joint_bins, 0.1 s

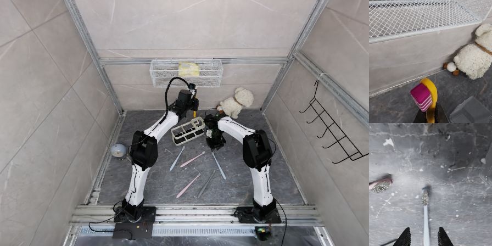R joints 28 124 101 -75 -1 10, 341 -124 66, -13 -4 -99, 30 -96 0, 31. L joints -28 126 115 -12 -1 -5, 575 -3 261, 82 -43 -39, -43 -90 8, 7. Camera -135 56 877, 65 1 -76, 0 -100 -1

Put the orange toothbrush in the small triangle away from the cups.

128 128 128 128 128 128 82 128 128 128 129 128 127 0
